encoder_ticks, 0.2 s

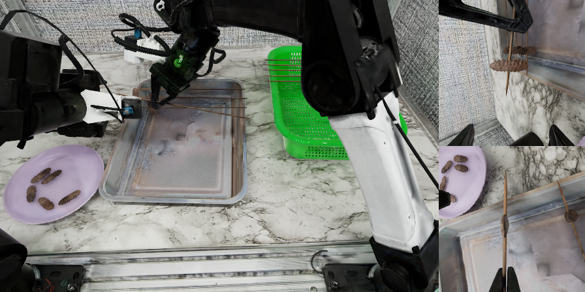R joints 41 130 118 -57 -33 -20, 330 104 129, -13 59 -80, 90 -28 -35, 2. L joints -28 55 33 -12 -17 78, 297 200 163, 83 -13 -55, -54 6 -84, 67. Camera -124 -39 500, 66 2 -75, 0 -100 -2
2514,3523,3391,1394,1677,1818,2,1733,2674,2418,1907,1859,2936,67

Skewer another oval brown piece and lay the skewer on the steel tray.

2514,3546,3426,1380,1698,1768,0,1765,2687,2501,1647,1843,2847,68
